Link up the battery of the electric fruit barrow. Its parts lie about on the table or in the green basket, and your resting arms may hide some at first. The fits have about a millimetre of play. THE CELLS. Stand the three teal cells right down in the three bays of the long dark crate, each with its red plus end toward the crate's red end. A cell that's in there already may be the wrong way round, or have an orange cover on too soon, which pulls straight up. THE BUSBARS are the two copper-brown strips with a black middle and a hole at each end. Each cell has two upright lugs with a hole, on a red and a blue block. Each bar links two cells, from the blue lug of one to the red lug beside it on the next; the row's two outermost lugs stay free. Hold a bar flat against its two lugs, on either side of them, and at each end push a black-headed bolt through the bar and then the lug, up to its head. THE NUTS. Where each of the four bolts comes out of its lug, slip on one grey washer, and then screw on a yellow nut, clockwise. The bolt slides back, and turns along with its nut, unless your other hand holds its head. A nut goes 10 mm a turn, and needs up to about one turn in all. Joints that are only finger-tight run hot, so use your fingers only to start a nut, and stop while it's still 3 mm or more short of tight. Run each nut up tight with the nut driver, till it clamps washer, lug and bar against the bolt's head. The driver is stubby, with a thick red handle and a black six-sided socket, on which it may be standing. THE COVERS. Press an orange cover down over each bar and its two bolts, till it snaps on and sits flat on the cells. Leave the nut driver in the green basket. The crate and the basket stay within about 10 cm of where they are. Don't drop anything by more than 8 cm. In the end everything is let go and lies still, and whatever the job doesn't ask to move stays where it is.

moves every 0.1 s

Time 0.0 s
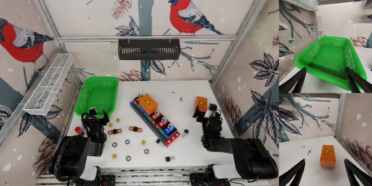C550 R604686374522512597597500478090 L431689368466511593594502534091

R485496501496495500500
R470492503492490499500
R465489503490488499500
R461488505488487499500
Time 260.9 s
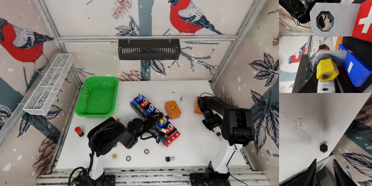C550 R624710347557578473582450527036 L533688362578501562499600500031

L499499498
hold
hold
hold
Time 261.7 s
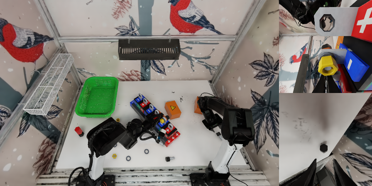C550 R624710347557578473582450527036 L533687361579500562499600501000

L501502502
L501502502
L501502502
L503503500495500506520
L504504498491500512520
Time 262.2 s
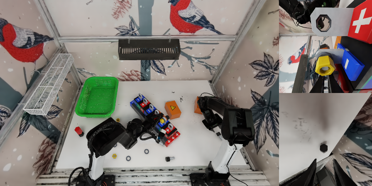C550 R624710347557578473582450527036 L533689361579505562496600498013

L505503498487500517535
L506504497485500520521
L504513498487499517525
L500523498490499514514
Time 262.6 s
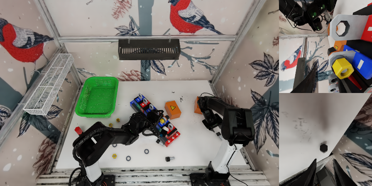C550 R624710347557578473582450527036 L535684360578519560484598490050

L498527498492499510507
L499519499495499506500
L500511501497499503500
L500507501
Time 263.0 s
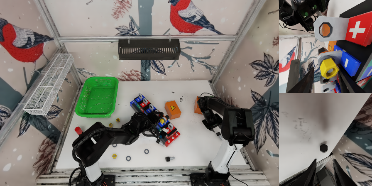C550 R624710347557578473582450527036 L534688360577526559478596485054

L501505501
L501503501
L502502501
L502502501
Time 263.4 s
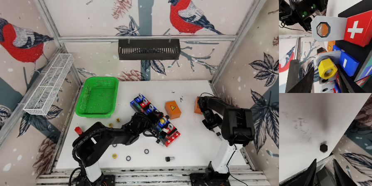C550 R624710347557578473582450527036 L534689360576527559478596484054

L501502501
hold
hold
hold
hold
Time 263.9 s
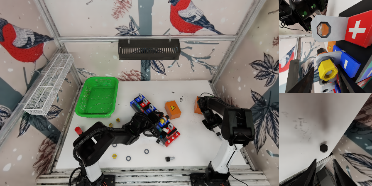C550 R624710347557578473582450527036 L534689360576527559478596485054

hold
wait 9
L501501503
L502502505
L505502507
